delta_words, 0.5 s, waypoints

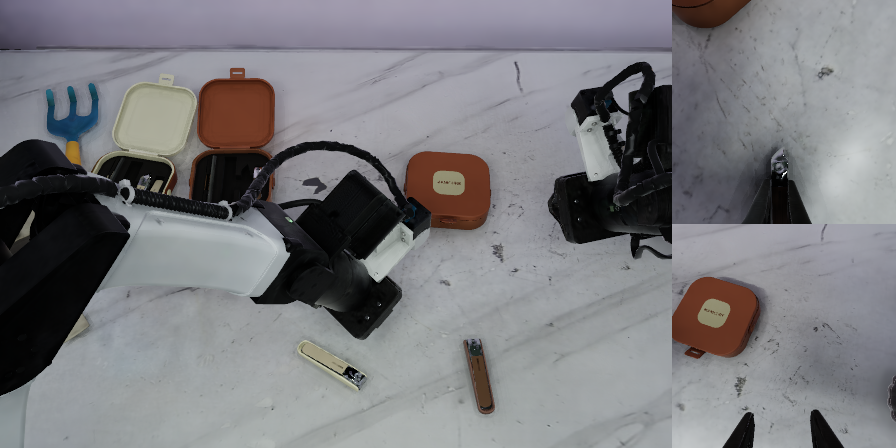R 262 616 484, -15 78 61, 97 0 24, 38. L 38 706 415, 37 87 32, 66 0 -75, 11. Camera 724, -1 80 59, 100 1 0

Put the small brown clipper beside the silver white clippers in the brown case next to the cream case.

R right 0 tipaway 0 open 1 L left 20 up 50 away 30 tipnear 1 ccw 7 tipright 1 close 11
